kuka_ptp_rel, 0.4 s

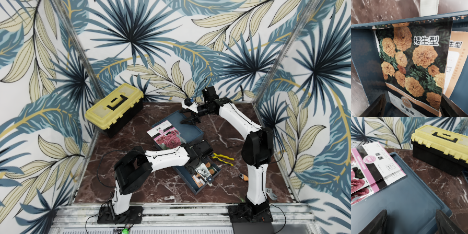R joints 21 121 111 -45 -54 -55, 418 12 236, -2 89 -45, 100 5 6, 69. L joints -61 110 78 -36 -1 85, 218 -77 65, 18 -30 -94, -55 76 -35, 69. Camera -114 62 894, 63 -2 -78, -1 -100 1

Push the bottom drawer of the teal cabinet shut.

R: GRIP(69.5)
L: PTP_REL {A1 -0.83, A2 -1.63, A3 8.19, A4 -11.93, A5 -1.09, A6 -0.95}
L: GRIP(69.5)
